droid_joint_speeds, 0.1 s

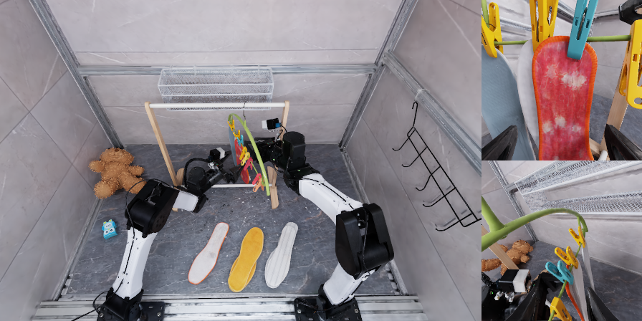R joints 18 97 69 17 -25 13, 476 -83 299, 73 67 -15, 61 -74 -29, 47. L joints -26 135 72 72 23 -8, 508 -21 170, 63 -76 16, -77 -63 9, 84. Camera -130 -33 895, 66 -1 -75, -2 -100 0

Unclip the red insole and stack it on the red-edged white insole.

[0.01, 0.01, 0.01, 0.00, 0.03, 0.01, 0.48, -0.04, 0.14, 0.33, -0.18, -0.04, 0.04, 0.06]
